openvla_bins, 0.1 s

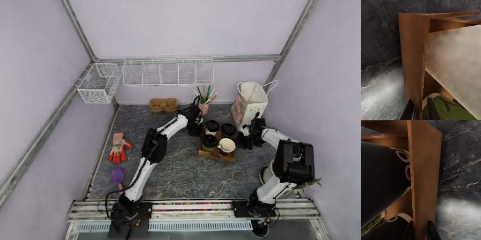R 337 150 914, -47 33 82, 82 50 28, 15. L 140 103 952, 57 54 62, 80 -17 -58, 14. Camera 866, -2 -63 -77

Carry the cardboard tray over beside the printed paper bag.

128 129 128 127 127 128 29 128 129 128 127 127 128 30
